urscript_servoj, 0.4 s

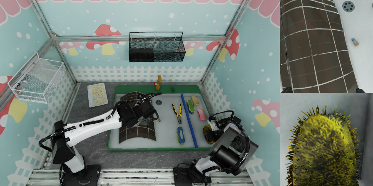R joints -43 86 44 -37 -12 -46, 214 -466 41, 26 1 -97, 5 -100 0, 48. L joints -63 95 89 -58 -27 -44, 252 -8 224, 57 -13 -81, -20 -98 2, 72. Camera -126 -7 878, 64 0 -77, 2 -100 2
servoj([-0.7554, 1.5000, 0.7621, -0.6534, -0.2040, -0.8055]) # right
rq_move(122) # right
servoj([-1.0956, 1.6651, 1.5615, -1.0052, -0.4632, -0.7687]) # left
rq_move(58) # left

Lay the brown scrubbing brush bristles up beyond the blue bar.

servoj([-0.7573, 1.5023, 0.7582, -0.6579, -0.2015, -0.8071]) # right
rq_move(152) # right
servoj([-1.1001, 1.6599, 1.5523, -1.0120, -0.4765, -0.7596]) # left
